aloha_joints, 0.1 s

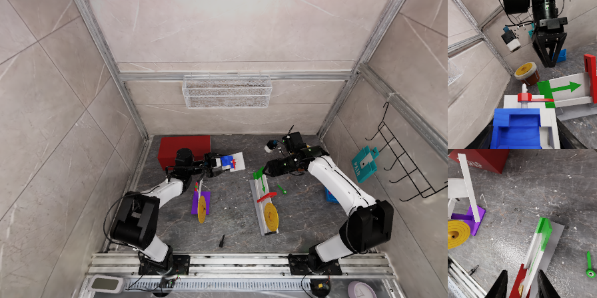R joints 18 89 80 -56 -23 0, 332 -133 206, 25 49 -83, 43 -83 -36, 34. L joints -15 92 48 34 60 40, 352 57 241, 24 -97 -7, -84 -17 -51, 56. Camera -116 60 901, 64 0 -77, 0 -100 0
[-0.262, 1.601, 0.843, 0.589, 1.048, 0.692, 0.59, 0.311, 1.559, 1.404, -0.973, -0.400, -0.004, 0.36]

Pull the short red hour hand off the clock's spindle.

[-0.262, 1.601, 0.843, 0.589, 1.048, 0.692, 0.17, 0.346, 1.537, 1.461, -0.916, -0.530, 0.069, 0.36]
